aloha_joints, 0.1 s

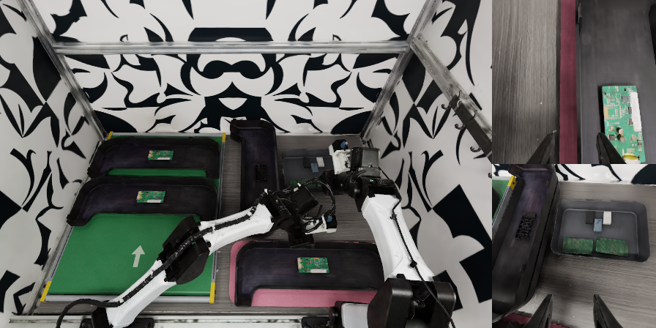R joints -5 78 66 -38 -13 -7, 373 -298 217, 65 17 -74, 16 -98 -9, 37. L joints -59 147 130 -43 18 24, 246 -253 60, -6 -56 -83, -100 2 5, 37. Camera -104 -43 911, 61 -1 -79, -1 -100 1
[-1.035, 2.562, 2.277, -0.747, 0.317, 0.427, 0.41, -0.082, 1.356, 1.158, -0.670, -0.235, -0.120, 0.41]

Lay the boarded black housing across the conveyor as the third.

[-1.039, 2.571, 2.245, -0.701, 0.312, 0.423, 0.40, -0.082, 1.356, 1.158, -0.670, -0.235, -0.120, 0.40]
